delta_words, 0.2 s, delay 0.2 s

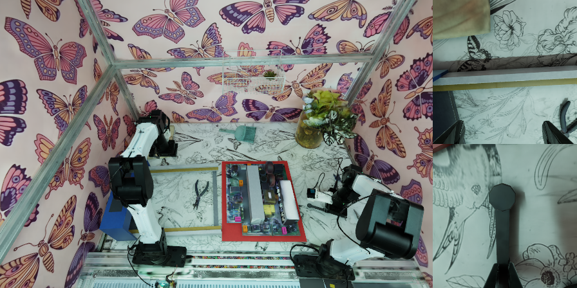R 437 861 335, -11 99 1, 36 3 93, 11. L -253 753 552, 0 99 13, 100 0 -2, 74. Camera 885, -3 77 63, 100 4 0

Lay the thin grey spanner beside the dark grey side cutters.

R right 10 up 37 away 32 cw 19 tipright 2 close 11 L close 1
